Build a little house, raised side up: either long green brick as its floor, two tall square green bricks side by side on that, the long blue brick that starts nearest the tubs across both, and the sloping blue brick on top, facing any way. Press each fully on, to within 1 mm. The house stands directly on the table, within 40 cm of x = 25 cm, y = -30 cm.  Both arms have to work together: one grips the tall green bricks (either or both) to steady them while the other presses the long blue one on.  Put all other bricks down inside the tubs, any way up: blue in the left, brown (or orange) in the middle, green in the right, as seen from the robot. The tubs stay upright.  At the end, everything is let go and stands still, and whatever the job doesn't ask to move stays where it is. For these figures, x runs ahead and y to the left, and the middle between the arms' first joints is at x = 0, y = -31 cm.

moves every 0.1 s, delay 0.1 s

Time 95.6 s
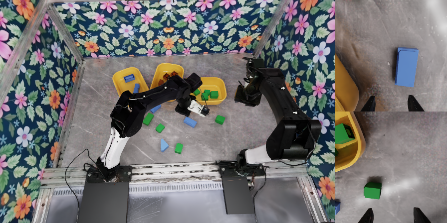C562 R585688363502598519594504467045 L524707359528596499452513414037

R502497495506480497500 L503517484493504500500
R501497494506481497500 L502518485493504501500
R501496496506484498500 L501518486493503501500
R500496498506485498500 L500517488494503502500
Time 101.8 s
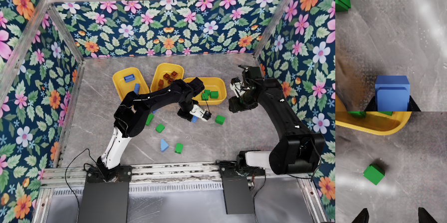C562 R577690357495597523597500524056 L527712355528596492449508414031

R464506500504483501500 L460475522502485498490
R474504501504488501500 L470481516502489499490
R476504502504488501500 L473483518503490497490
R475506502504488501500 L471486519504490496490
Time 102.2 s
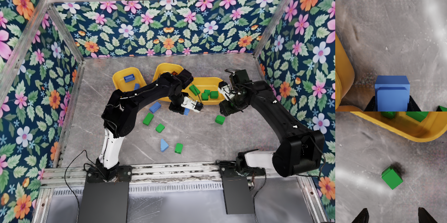C562 R566693355490597522591500541056 L516704362530595499462511408031

R468508500503485501500 L465488522504488496490
R476507501502488501500 L473487521504490496490
R476508502502488501500 L475486523505490495490
R474509501502486501500 L475487522506490494490
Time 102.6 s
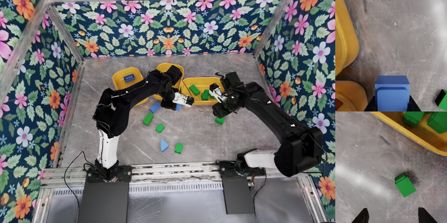C562 R558694354487597522586500552056 L506703368531595504472513405031

R468510500502483501500 L468488524506488494490
R466511500502482501500 L464486529507486494490
R466510500503482501500 L465484531507486493490
R467509500503482501500 L470485528507487493490
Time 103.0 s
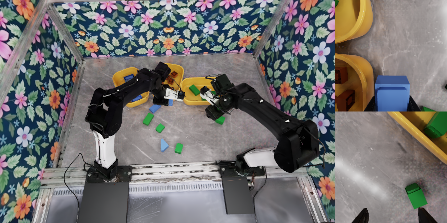C562 R549697354484597520577499564056 L495703374532594511484516403031

R467509500503481501500 L470486527507487493490
R466510500502481501500 L469487527507487493490
R468508501502482502500 L472486524507488493490
R467505502503481503500 L472485525507487493490
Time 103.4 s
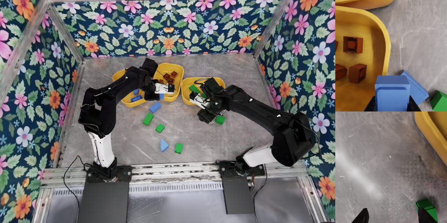C562 R540701352482597517564499577056 L483702383532593519497521402031

R464503503504480503500 L472485526507487492490
R466500504504482504500 L476485523507488493490
R464500505504480504500 L474485524507487492490
R463500505504479504500 L473484525508486492490
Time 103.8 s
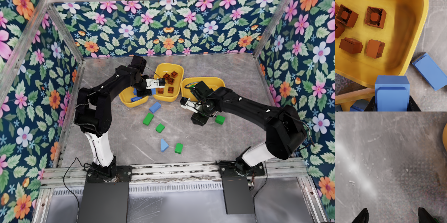C562 R532705350480597513550499587056 L472702390531591527511525404031

R467499504504482504500 L478484521508488492490
R466500503503480504500 L476483523508487492490
R465500502503478504500 L475482525509486491490
R470499503503481504500 L481483521508488492490
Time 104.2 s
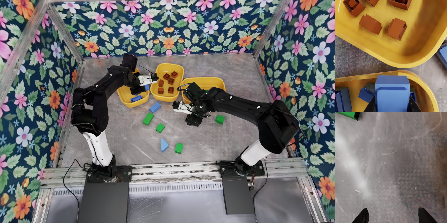C562 R524707350478597510534498594056 L463702396530589535524528407031

R467500501503479504500 L478484523508487492490
R466500500503477504500 L477484524509486492490
R461502500503474503500 L472485527509483491490
R461503499502472503500 L468487529510481491490
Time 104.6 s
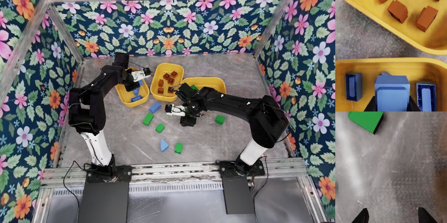C562 R515709349476597506515498599056 L454700402528586544538532413031

R463503499502472503500 L469491529510481491490
R465502498502472503500 L471495528509481492490
R468502496502471503500 L474501527509480492490
R470503494501471502500 L475508526509479493490
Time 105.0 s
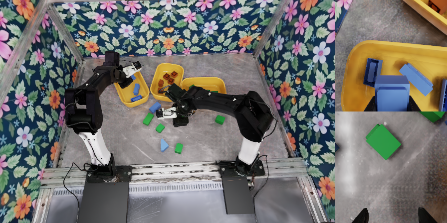C562 R505711350474597502490496599056 L444698409524581554555535424031

R473504494500470502500 L481517520509479493490
R474504494500470501500 L485521517509478493490
R477503493500470501500 L490520515510478493490
R479502491499472501500 L493515515511478494490
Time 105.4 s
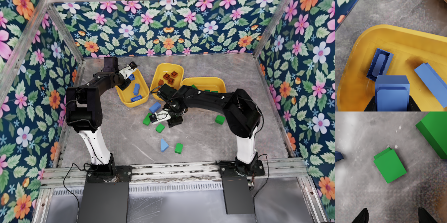C562 R497713349474597497468494594056 L439705412518578560568534435031

R486501491499478501500 L496506514511483495490
R488501491498480501500 L499502514509488496490
R490501491498481500500 L500501513508493497490
R489501492498481500500 L500503511506495498490
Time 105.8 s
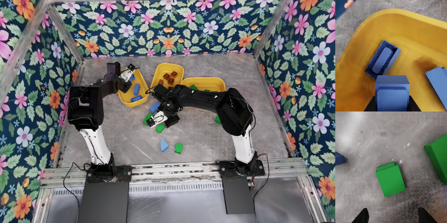C562 R492714349475597492446493584056 L437711413509575565579534450031

R491501492498484500500 L501504507504496499490
R493501492498485500500 L502505505503497499490
R494502492498485500500 L502505505503498499490
R492502492498484500500 L502506505502499499490
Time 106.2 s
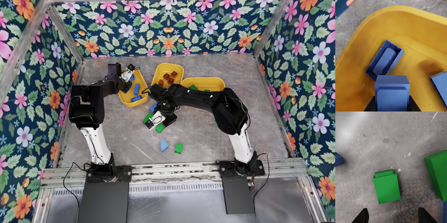C562 R489715349476597490436492576056 L436713414507575566581534452031

R492502491498484500500 L502507504
R494501491497488500500 L502503504
R498500492497491500500 L502499505503499499490
R499499492497494500500 L502497505504499499490
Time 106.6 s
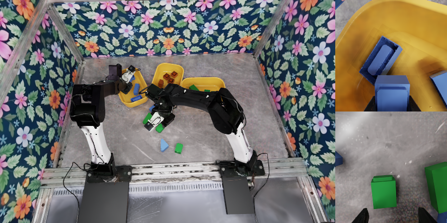C562 R487716348478597488427492568056 L436716414507576565581533452031

R500499493497496501500 L502497505504499499490
R499499494497497501500 L502496505504499499490
R499499494497497501500 L502497505504499499490
R499500495497498500500 L502498504503499499490
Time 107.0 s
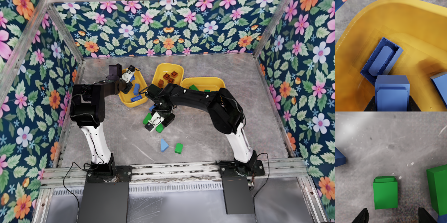C562 R487716348478597486426492566056 L436716414507575566581534452031

R499500496 L502499502
R499500498
hold
hold
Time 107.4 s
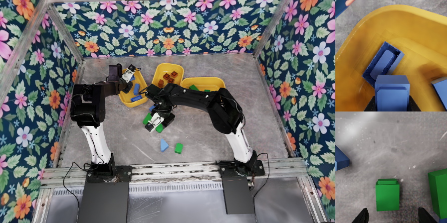C562 R486715347478596484425494565056 L437715415508574567582534454031

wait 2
R499506497500500499500
R499510495499499498500
R499510495
R500512497498500498500
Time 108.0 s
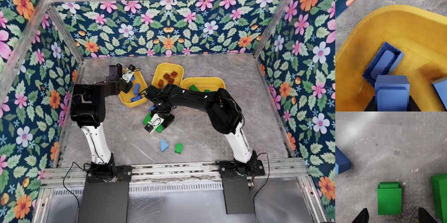C562 R486717345480596483424495565056 L437715415507573567582534454031

R500510499
R500510499499500498500
R499507500
R499507500
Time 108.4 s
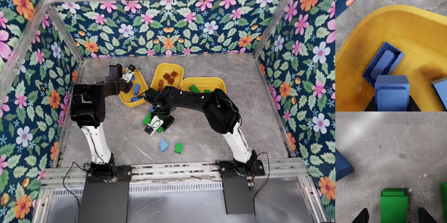C562 R486720344482596481423499564056 L437715415507573567582534454031

R499507500499500499500
R499508501
R499508501
R500505501
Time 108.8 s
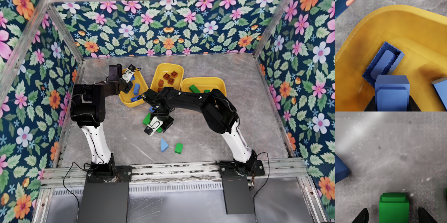C562 R486722344483596480423500564056 L437715415507573567582534454031

hold
hold
hold
R499500501501500500460 L499500500500500500518
R500500501501500500460 L500501500500500500518
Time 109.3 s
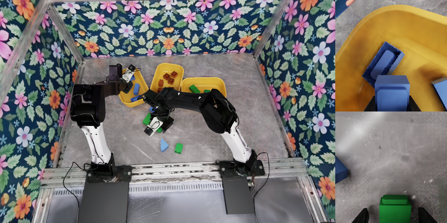C562 R486723344484596479423501564047 L437715415507573567582534454032

R500500501500500500463 L500501500500500500516
R500501501500500500470
R501501500500500500470
R501500500500500500470
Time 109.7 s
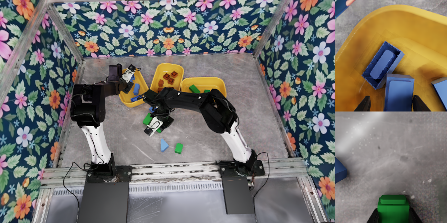C562 R486723344483596480423500564031 L437715415507573567582534454048

R503490503502501502490 L500500500
R506479506503502503490
R516469517504505504490 L500488499502500500500
R525459528506508504490 L500477499505500500500
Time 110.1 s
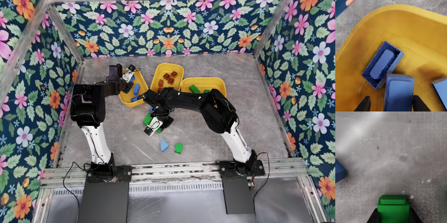C562 R486723344483596480423500564031 L437715415507574567582534454048

R532457536507510503490 L505466490504500498500
R535462537506511501490 L510453484505500497500
R531473529505509499490 L512448484506500497500
R530477527505508497490 L516455477504499496500
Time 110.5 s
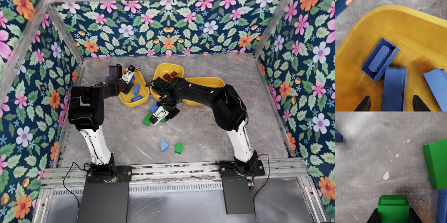C562 R493713355477596486430494572031 L438711412508573568582534453048

R529475529506509498490 L517469469501499495500
R526472528507508499490 L515480467498498496500
R528469532508509499490 L516482465498498495500
R529467533509510499490 L517481465499498495500
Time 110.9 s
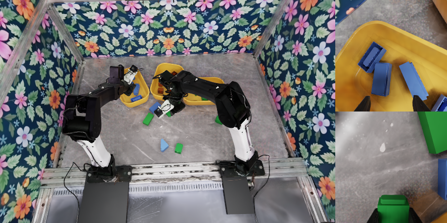C562 R500711363478597489437495577031 L444703403511573568583531453048

R524469529508509499490 L514483469500498495500
R526470529508510499490 L516483469500498495500
R528469530508510499490 L516483468500497494500
R524472525508509499490 L513485472500498495500
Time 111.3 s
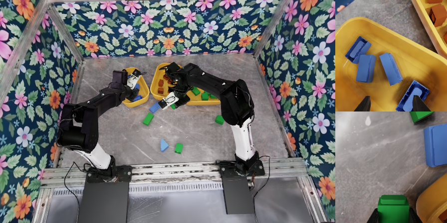C562 R506707372478597494443492582031 L451701392514574566584527452048

R527471528508511499490 L514484471499497495500
R528470529508512499490 L515485469499497495500
R522471524508510499490 L512488474499498496500
R525472526508512498490 L511489472499497495500
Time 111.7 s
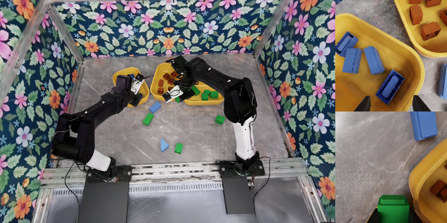C562 R512704379478598499449490586031 L456699384517574565585523452048

R527474527508513498490 L511489471498497494500
R530476531508515498490 L514490465498497494500
R532480533508516498490 L517489463498497493500
R531491531508517497490 L515493465497496493500
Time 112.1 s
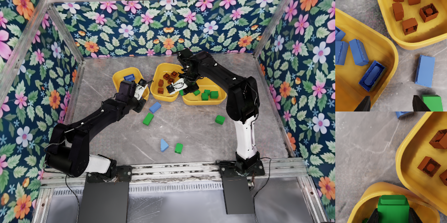C562 R518699388479597507460485590031 L462698373521575563585517451048

R527502527508516497490 L512499467497496494500
R519514520507516497490 L510507472496496494500
R513523515507517497490 L508512475497496494500
R510524512508518498490 L506515482497496493500
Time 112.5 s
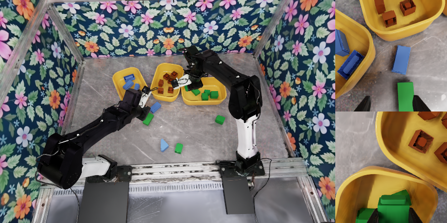C562 R525702394482598513472482594031 L468700363525577559586510450048

R507520512510518498490 L506514489499496493500
R505515514512518499490 L506511497501496491500
R502509515513517500490 L508509502502497491500
R500499514512514500490 L507505504502498492500
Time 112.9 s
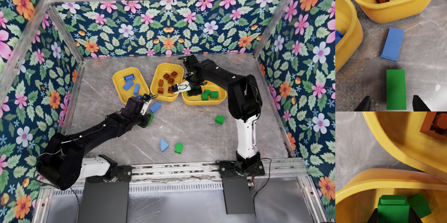C562 R528714394488598516485482597031 L468708357526579556588505453048

R500495514510510500490 L507504505501499494500
R501494513508507500490 L507502505500500496500
R502497510506505499490 L506504504499500497500
R503499507504504499490 L505503503
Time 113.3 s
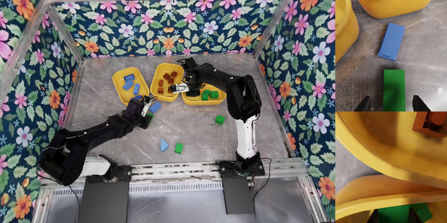C562 R527716396489597522491477597031 L469712357527579555589502454048

R504503505503504498490 L505501504500500497500
R504506504502504498490 L504501504500500498500
R504509503501503498490 L504503503499500499500
R504511503500503497490 L504503503498500499500
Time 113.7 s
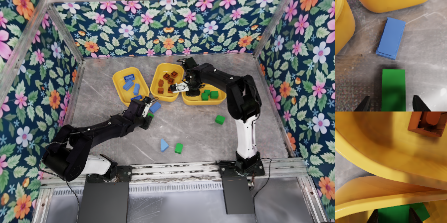C562 R527716396489597523492476597031 L469714357526581553589502454048

R504509503501503497490 L504500504
R504505503501503498490 L504495505
R503501504502503498490 L505492506502500497500
R503500504503503499490 L505491506502500497500
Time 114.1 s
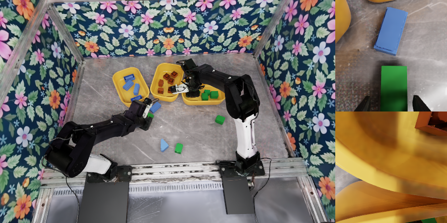C562 R527719396490597521492478597031 L469717356525583551589502454048

R503499504503503498490 L506491506502501497500
R503500504503503498490 L505491506502500497500
R503500503502502499490 L505491506502500497500
R502500502 L505492505502500497500
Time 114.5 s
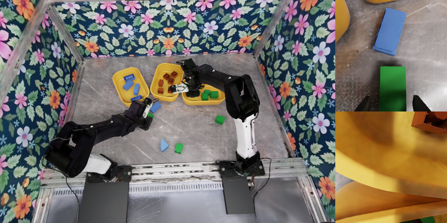C562 R527719397491597523494477597031 L469717356525582551589501454048

L503493504
L502496502
L500497501
L500497501
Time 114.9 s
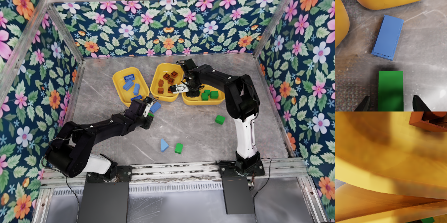C562 R527719397491597524494476597031 L471716357527581551589500454048

L500497501
L500498501
hold
hold
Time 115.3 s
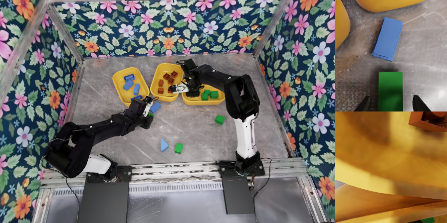C562 R527719397491597524494476597031 L471715357527581552589499454048

hold
L500506502499500502508
L500510503497500502508
L500511503497500503505
L499514501496500503500
L499515500496500503500
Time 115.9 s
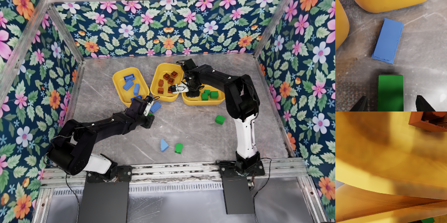C562 R527719397491597524494476597031 L471716359527582551589500454056

L499516500496500503500
L499513500496500503500
L499512500496500503500
L499512500496500503500
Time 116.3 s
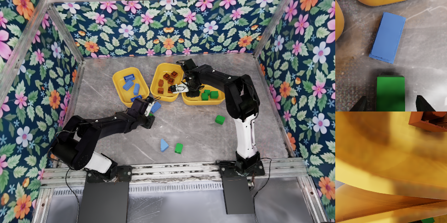C562 R527719397491597524494476597031 L471719359526583549589500454056

L498515499495500504500
L497515497496500503500
L497512497496500503500
L497509497497500502500
